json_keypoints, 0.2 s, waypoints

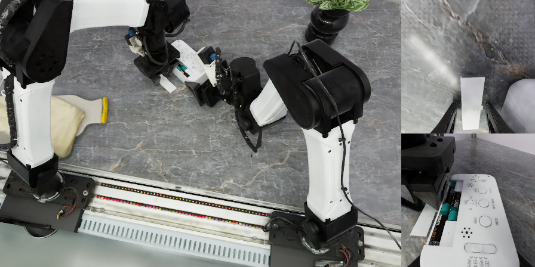R 359 21 19, 51 78 -36, 84 -55 0, 75. L 340 121 13, -1 0 -100, 81 -59 -1, 34. Camera -104 -73 710, 39 8 -92, 18 -98 -1
{"right": {"points": [297.8, -72.7, 61.9, 319.1, 47.1, 18.7, 398.7, -4.8, 18.7]}, "left": {"points": [342.1, 120.4, 133.3, 362.0, 104.9, 12.9, 318.7, 136.5, 13.6]}}

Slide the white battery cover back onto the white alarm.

{"right": {"points": [295.0, -72.1, 54.2, 333.3, 34.5, 6.3, 378.0, 4.8, 6.0]}, "left": {"points": [341.4, 119.4, 128.3, 357.8, 105.5, 7.8, 318.6, 134.1, 8.9]}}
